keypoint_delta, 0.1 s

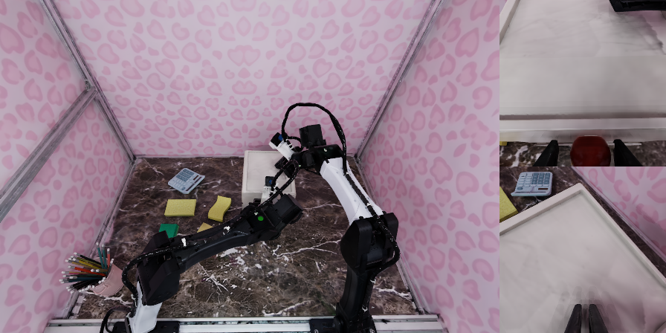R 108 658 567, -55 71 45, 60 -3 80, 8. L 63 704 436, 2 58 81, 100 1 -4, 46. Camera 896, 0 76 65, 100 0 0

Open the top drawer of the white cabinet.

R502519501513513493509515485 L503503499489500500511499500
